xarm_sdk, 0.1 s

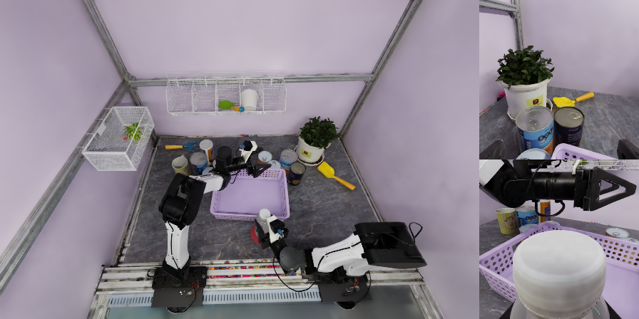R 163 -15 153, 92 40 -6, 40 -92 2, 55. L 414 -38 215, 24 -97 2, -97 -24 1, 88. Camera -120 78 876, 62 -1 -78, -2 -100 0
right.set_servo_cartesian([162.8, -15.5, 153.4, 160.7, -86.3, 42.7])
right.set_gripper_position(522)
left.set_servo_cartesian([414.2, -37.9, 215.1, 36.4, -88.6, 67.7])
left.set_gripper_position(846)

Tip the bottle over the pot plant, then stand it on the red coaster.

right.set_servo_cartesian([163.0, -15.7, 151.6, 168.7, -86.5, 34.6])
right.set_gripper_position(139)
left.set_servo_cartesian([414.2, -37.9, 215.3, 36.3, -88.6, 67.8])
left.set_gripper_position(849)
